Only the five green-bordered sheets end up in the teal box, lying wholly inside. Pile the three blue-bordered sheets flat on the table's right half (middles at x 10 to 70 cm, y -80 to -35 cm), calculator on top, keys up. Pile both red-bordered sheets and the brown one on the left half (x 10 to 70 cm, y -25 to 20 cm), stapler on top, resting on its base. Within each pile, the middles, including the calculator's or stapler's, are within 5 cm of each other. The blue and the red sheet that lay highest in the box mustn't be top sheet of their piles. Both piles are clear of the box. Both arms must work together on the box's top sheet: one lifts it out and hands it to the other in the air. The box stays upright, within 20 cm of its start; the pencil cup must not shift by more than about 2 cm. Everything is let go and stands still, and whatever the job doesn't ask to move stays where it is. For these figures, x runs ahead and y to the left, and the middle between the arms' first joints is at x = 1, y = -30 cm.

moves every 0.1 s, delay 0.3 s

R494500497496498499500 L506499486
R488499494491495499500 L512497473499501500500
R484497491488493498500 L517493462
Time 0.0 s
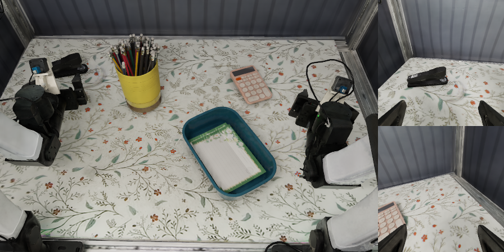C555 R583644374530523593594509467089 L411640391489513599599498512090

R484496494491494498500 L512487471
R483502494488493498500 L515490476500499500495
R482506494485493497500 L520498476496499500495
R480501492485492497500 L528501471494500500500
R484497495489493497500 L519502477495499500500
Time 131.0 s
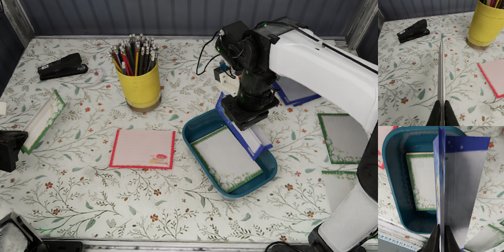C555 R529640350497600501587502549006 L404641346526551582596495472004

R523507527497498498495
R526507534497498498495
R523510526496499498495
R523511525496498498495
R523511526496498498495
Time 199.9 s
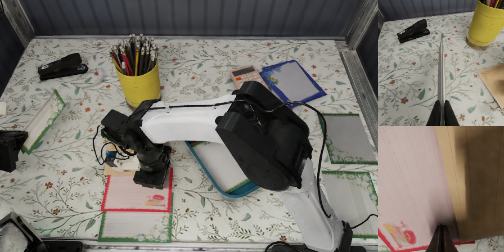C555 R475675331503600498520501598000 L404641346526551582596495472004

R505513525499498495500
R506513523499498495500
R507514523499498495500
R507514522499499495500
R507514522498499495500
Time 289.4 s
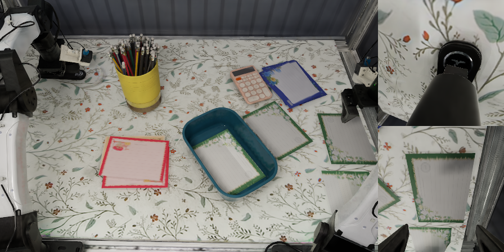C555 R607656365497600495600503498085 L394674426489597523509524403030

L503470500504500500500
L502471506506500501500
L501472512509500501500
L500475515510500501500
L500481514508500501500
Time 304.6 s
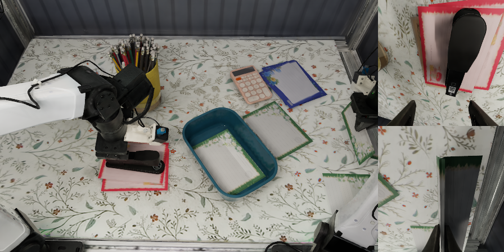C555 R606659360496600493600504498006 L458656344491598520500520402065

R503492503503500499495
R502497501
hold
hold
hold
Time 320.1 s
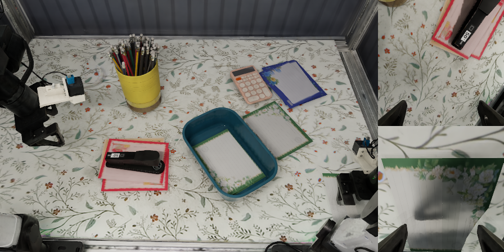C555 R598672317497600496600503498088 L426640346524597506543495410088

R495510492
R493511490497500502500
R493510489496500502500
R494508491496500502500
R495506492497500501500
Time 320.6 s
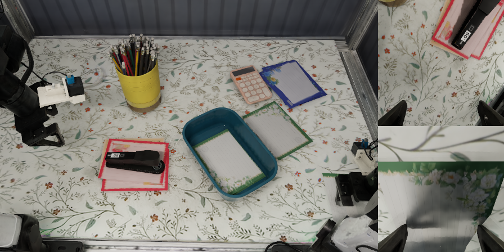C555 R599675318497600497600502497088 L426640346524597506543495410088

R495505493
R495505492
R495505492
R495505492
R495505493
R495505494
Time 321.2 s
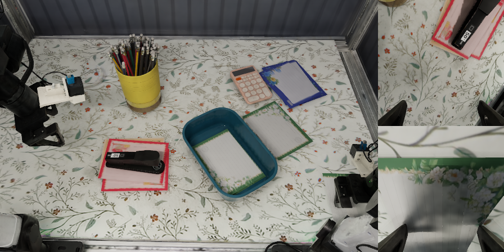C555 R598676317497600496600503497088 L426640346524597506543495410088

R495504494
R495504493
R495504493498501502500
R496504493498501502500
R495504493498501502500
R495504494
R495504494
R495504494
R497504500500500501500
R499504505503500501500
R500503510504500500500
R501502515505500500500
R501502518505500500500
R501502521505500500500
R501503522505501500488
R501503522504501501488
R501503519504501501478
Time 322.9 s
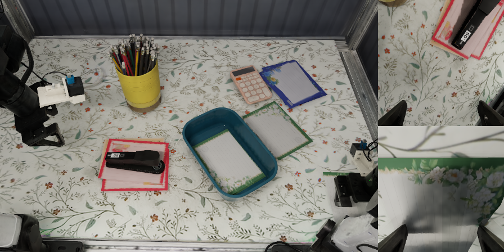C555 R599676319498600497600502498088 L426640346524597506543495410088

R500504515503501501484
R497505504500502501476
R494507495496502502484
R493506490494502503476
R492506486493502503484
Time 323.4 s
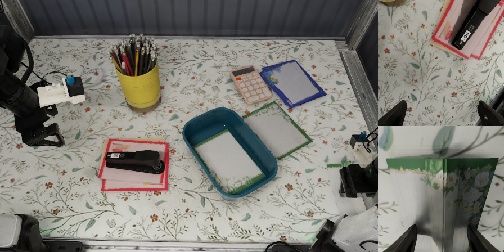C555 R600675324498600500600502498059 L426640346524597506543495410088

R492505487493501503477
R493504488494501502484
R493504488494501502479
R493503489494501502487
R492504489495501503487
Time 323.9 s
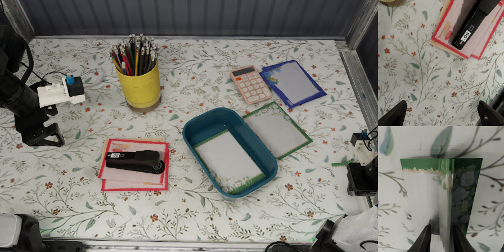C555 R600674325499600500600501498023 L426640346524597506543495410088

R493505489495501502494
R493504489495501502495
R493503489495501502495
R494484491495501502495
R496465492495501502495
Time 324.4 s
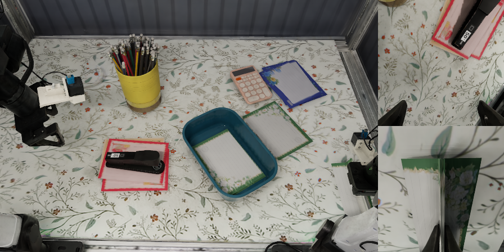C555 R600674325499600500600501497006 L426640346524597506543495410088

R496445493496501501495
R500431498
R497449496
R493472491496501502495
R491491489494501503495
R495495493496500501495
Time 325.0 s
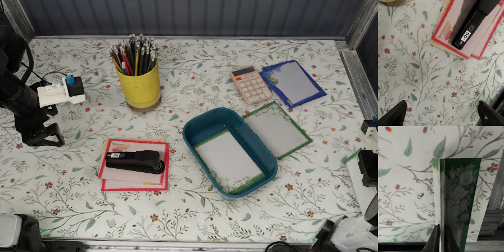C555 R601659325499600500600501497006 L426640346524597506543495410088

R498495497
R500495500
R501495501
R502495502
R502496502
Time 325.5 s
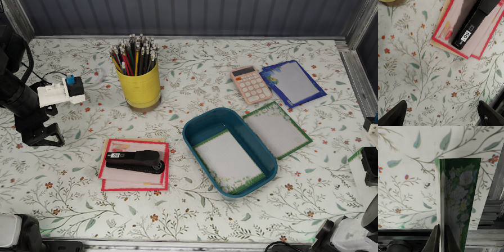C555 R599656322496600495600503497006 L426640346524597506543495410088

R501498501
hold
hold
R487494504501497500495
R473489508501495500495
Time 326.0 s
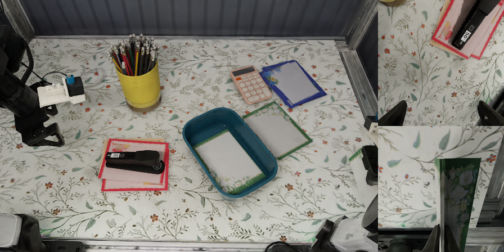C555 R599655323497600495600503497006 L426640346524597506543495410088

R462486511501493500495
R470489507500496501495
R470490505499497501495
R468489505498497501495
R461487508499495501495
R471489506
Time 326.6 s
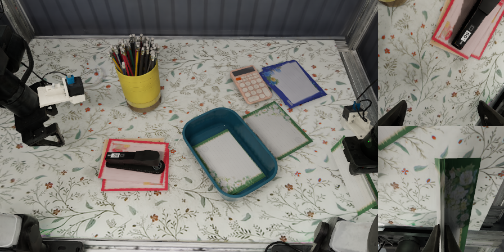C555 R588651327499600497600501508006 L426640346524597506543495410088

R472490505499499501495
R469490506498498501495
R461489509499495501495
R470493507498498500495
R471498506497499500495
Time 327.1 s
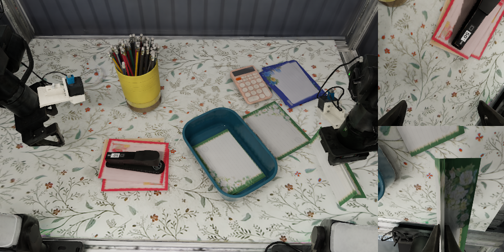C555 R575646331499600497598501517006 L426640346524597506543495410088

R468500507497498500495
R461499510497495500495
R470500509498497500495
R471501510499498500495
R468503511499497500495
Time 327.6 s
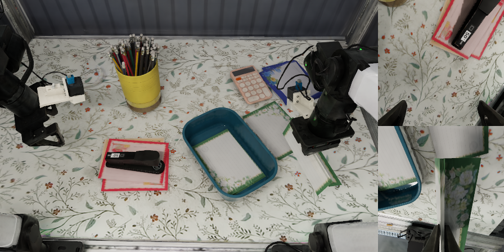C555 R560642335499600497596502528006 L426640346524597506543495410088

R460503513499494500495
R469504512499496500495
R469505512499496500495
R466504513500496500495
R458504515500493500495
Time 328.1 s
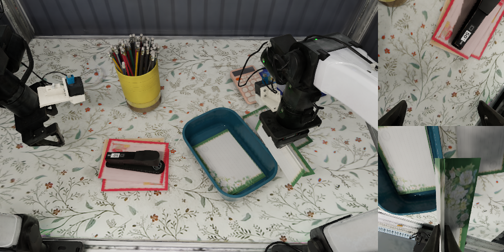C555 R546641338500600495593502537006 L426640346524597506543495410088

R467505512499495500495
R469510513500496500495
R467514514500495500495
R461517514500493500495
R471529513500495500495
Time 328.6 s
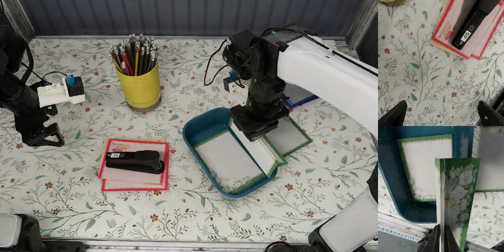C555 R532641342500600495589502546006 L426640346524597506543495410088

R484540510
R494543507
R497549504
R497550505
R497548506
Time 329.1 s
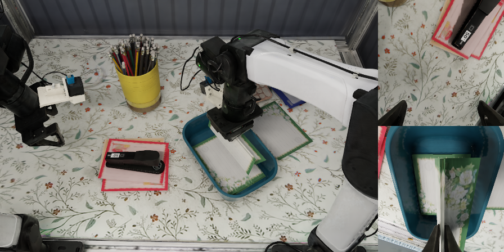C555 R521648345501600495585502552006 L426640346524597506543495410088

R496535507
R496521507
R497512506
R500511503500501500540
R502511501499501499540
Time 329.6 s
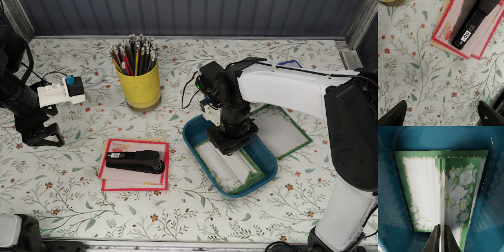C555 R521662345501600494586502552006 L426640346524597506543495410088

R502511500499501499540
R503510499499500499522
R503507499499500499516
R502503500499500499505
hold
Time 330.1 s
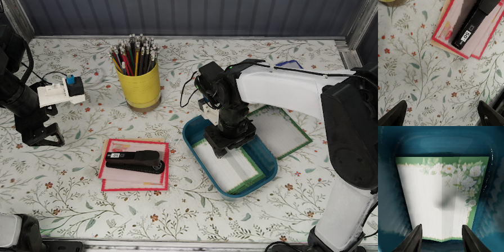C555 R520664346500600495586502551055 L426640346524597506543495410088

hold
hold
R500493501500500500519
R500487501500500500519
R499471502501500501515
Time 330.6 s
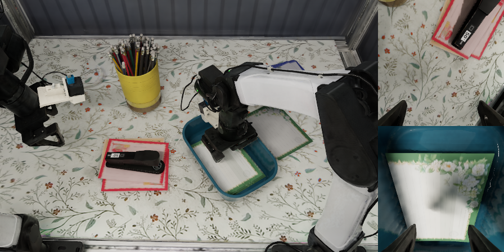C555 R521665346501600494586502551065 L426640346524597506543495410088

R499458501501500501505
R500463499
R502473497
R504485495
R503490496
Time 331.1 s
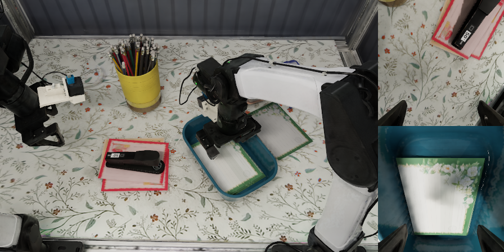C555 R520660347501600495586502551088 L426640346524597506543495410088

R501490498
R500490499
R500490500
R499491501
R499495501
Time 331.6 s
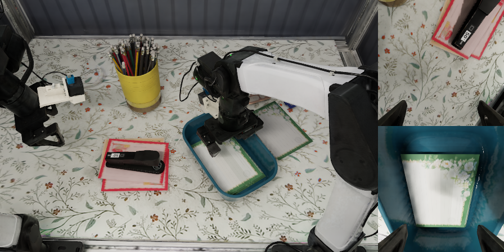C555 R521657346502600493586502551088 L426640346524597506543495410088

hold
hold
hold
R512501509
R524501517
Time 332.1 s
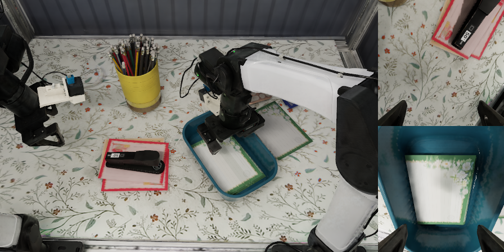C555 R521654347501600495586502552088 L426640346524597506543495410088

R534501524
R525501518
R523501517500496500500
R525501519500495500500
R531502523499496500500
R525503518499497499500
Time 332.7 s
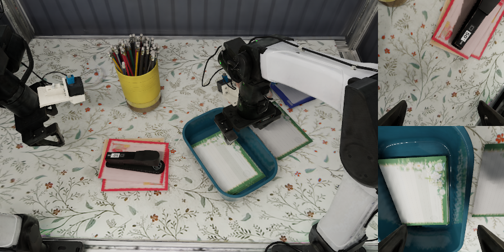C555 R531654353500600495588502547088 L426640346524597506543495410088

R524506517498496499500
R525509518497495499500
R530510521496496499500
R525509517497497499500
R519509513497496499500
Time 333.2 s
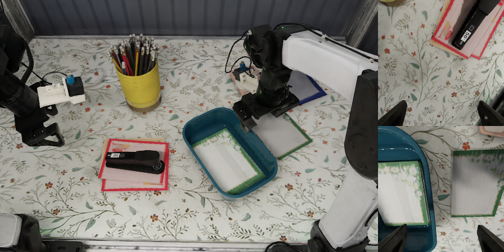C555 R542652361500600498588501548088 L426640346524597506543495410088

R515509510497496500500
R515510511497496500500
R515511510496497500500
R512511508496497500500
R508510506496497500500
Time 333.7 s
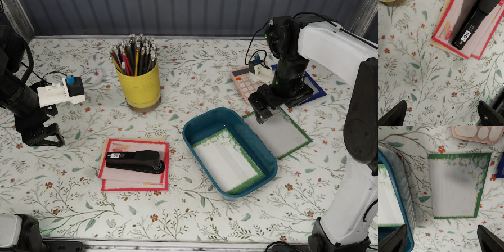C555 R552652368500600498587501549088 L426640346524597506543495410088

R506510504496498500500
R505510503497498500500
R506510504497498500500
R507510504497498500500
R505510504497499500500
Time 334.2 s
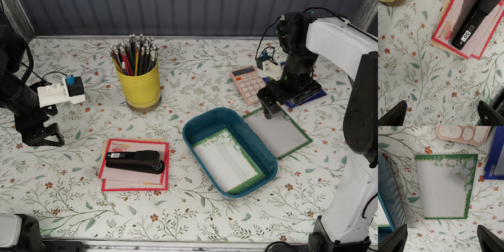C555 R556652371501600498587501550088 L426640346524597506543495410088

R502510502496499500500
R500510500496499500500
R500510499496498500500
R500511498496499500500
R500511499497499500500
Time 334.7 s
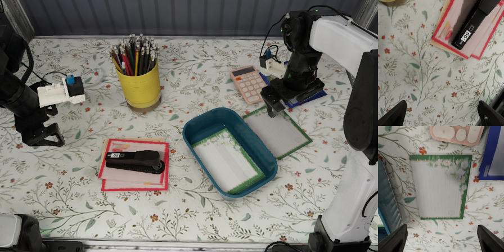C555 R559652373501600498587501550088 L426640346524597506543495410088

R499509499
R500505499
R499503500
R499502500
R499502500
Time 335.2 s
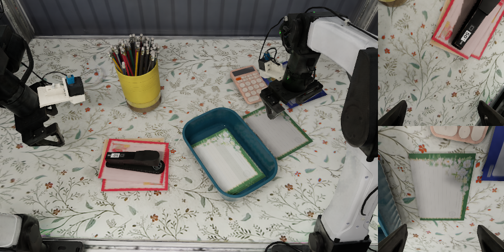C555 R559654372501600495586502550088 L426640346524597506543495410088

hold
hold
R500501499
R500501498
R500501498
R500501498
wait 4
R500515501
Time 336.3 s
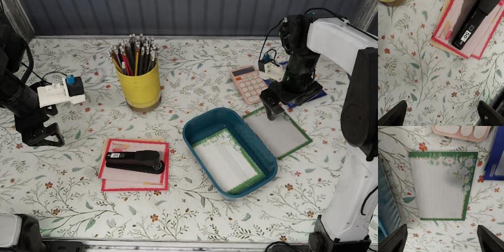C555 R558655372501600494586502551088 L426640346524597506543495410088

R500529501
R500535502
R500534506
R499528509
R499523510504500501500
R499519509503500501500
R500516507
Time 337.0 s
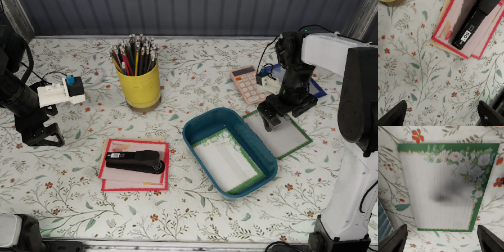C555 R559666370501600491586504550088 L426640346524597506543495410088

R500513506
R500509505
R500507504
R500506503
R500507502
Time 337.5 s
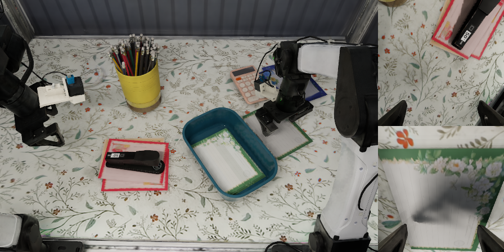C555 R559673371500600493586503550088 L426640346524597506543495410088

R500507502
R500508500
R500508498499500500500
R500506498
R500505499
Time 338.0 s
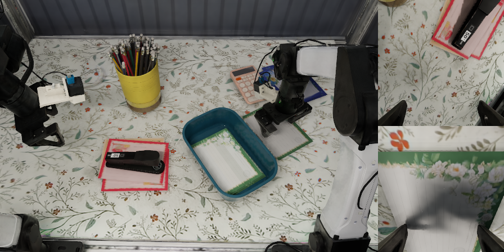C555 R558675372500600494586503550088 L426640346524597506543495410088

R500505499
R500504499
R500504499
R500504499
R500504499
R500504499
R500504499
R500504499
R500504499
R500504499
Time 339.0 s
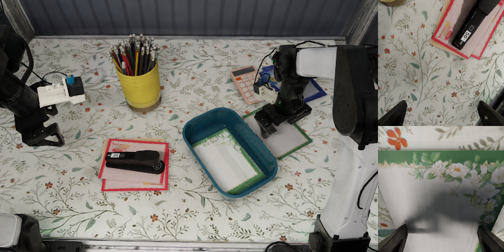C555 R558676372500600494586503550088 L426640346524597506543495410088

R500504499
R503508489495500498500
R506513480491500497500
R508513474489500497500
R511513470488500496500
R512512467488500496500
R514512464488500496500
R515511464489501497488
R516510461488501497488
R515511461487501496478
R513511463487500496484
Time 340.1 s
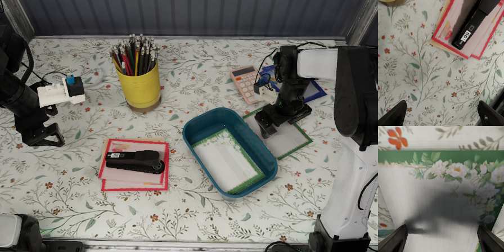C555 R559676371500600495586503551086 L426640346524597506543495410088

R508511471489500497476
R504511479492500499484
R502509484494500499476
R500509488495499500483
R500508488495499500476
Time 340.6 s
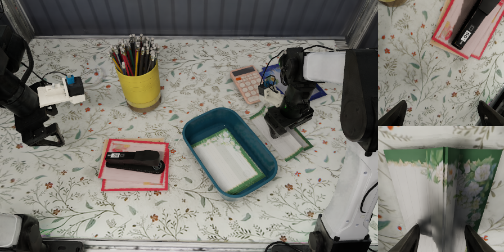C555 R561675369500600496587502550053 L426640346524597506543495410088

R500506488495500500483
R500506488495500500478
R500505488495500500487
R499506488495500500488
R501506489495500499493
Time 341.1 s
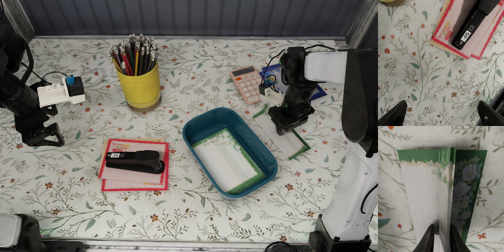C555 R562674369500600497587501550016 L426640346524597506543495410088

R502505489495500499495
R502504490496500498495
R502485492497500498495
R501466494498500498495
R502445494
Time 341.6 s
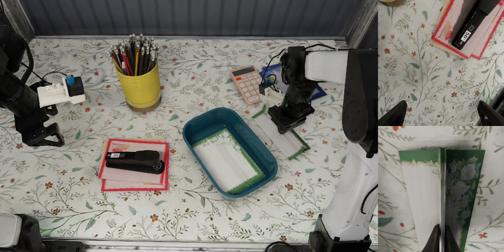C555 R561674369499600497587503550006 L426640346524597506543495410088

R502427499
R502436500503500499495
R503453496503500499495
R503473490
R502481493
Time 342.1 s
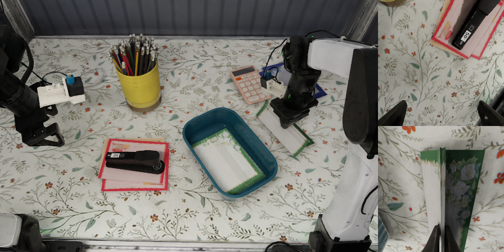C555 R561664369499600493586504550006 L426640346524597506543495410088

R501481497
R501481499503500499495
R502482501504500499495
R502485503504500499495
R501491503503500499495
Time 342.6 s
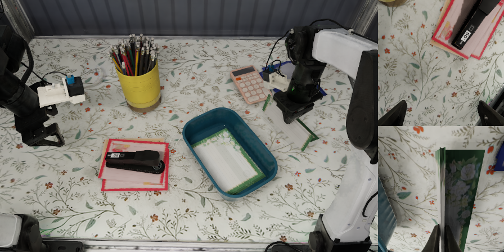C555 R561659367499600491586505550006 L426640346524597506543495410088

R501498502
hold
hold
hold
hold
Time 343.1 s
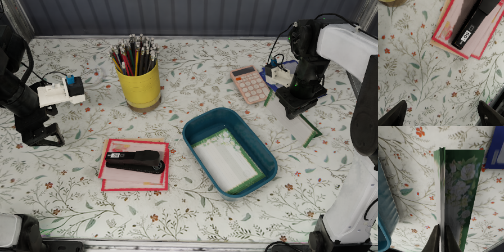C555 R562655367500600495586503550006 L426640346524597506543495410088

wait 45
R487484492
R474470484
R465464479
R464459478503502500495
R470462479504504501495
R470471478503504501495
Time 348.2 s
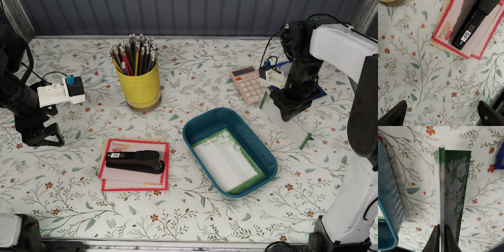C555 R557654365501600492585503552006 L426640346524597506543495410088

R469479477502504500495
R467483477502504500495
R467486476502504501495
R468487476503505501495
R470489476502505501495
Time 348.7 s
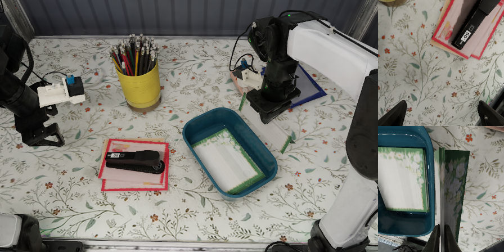C555 R541646357501600493584503554006 L426640346524597506543495410088

R470498477502505501495
R472506479502505501495
R479508484503505501495
R487516495504505502495
R494525503504505503495
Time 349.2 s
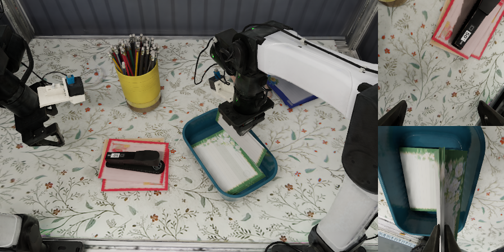C555 R526646347503600492583502555006 L426640346524597506543495410088

R498524506504504503495
R497528508504503503495
R495530510505503503495
R496531509504502502495
R496519510504502502495
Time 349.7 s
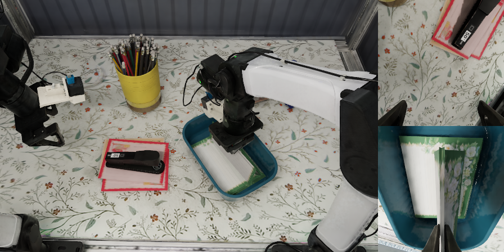C555 R523656342504600491585502553006 L426640346524597506543495410088

R496506510504502503495
R497499509504502502540
R499498506503502502540
R500498505502502501540
R501498504502502501522
